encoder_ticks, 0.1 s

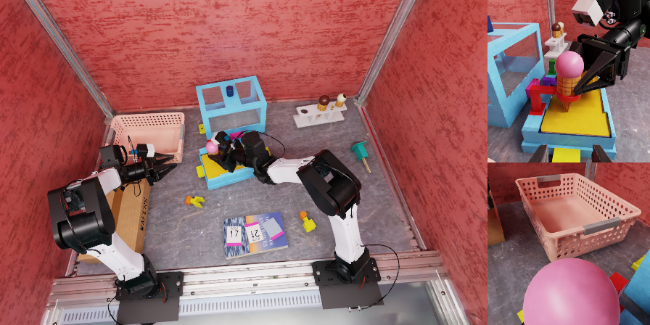R joints 38 120 68 34 -24 -9, 407 92 121, 45 85 -29, 89 -46 5, 38. L joints 16 102 53 -11 83 59, 359 233 151, 33 -94 -11, -94 -33 -1, 29. Camera -119 4 887, 53 -1 -85, -6 -100 -2
2478,3411,2821,2434,1776,1947,38,2234,3204,2651,1921,2990,2725,29

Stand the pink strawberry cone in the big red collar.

2478,3411,2819,2435,1776,1947,32,2234,3204,2651,1921,2990,2725,30
